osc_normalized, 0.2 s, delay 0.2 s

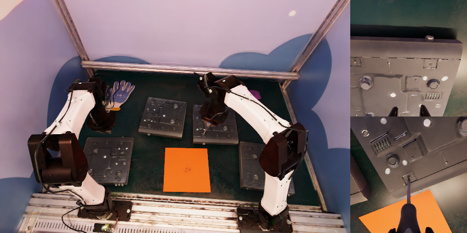R 340 -87 160, 7 4 -100, -42 -91 -7, 26. L 281 336 141, -3 0 -100, 11 -99 0, 21. Camera -92 43 851, 55 2 -84, 6 -100 2

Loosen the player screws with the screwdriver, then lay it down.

[-0.003, 0.002, -0.002, 0.021, 0.012, -0.220, 1.00, 0.000, 0.000, 0.000, 0.000, 0.000, 0.000, 0.59]
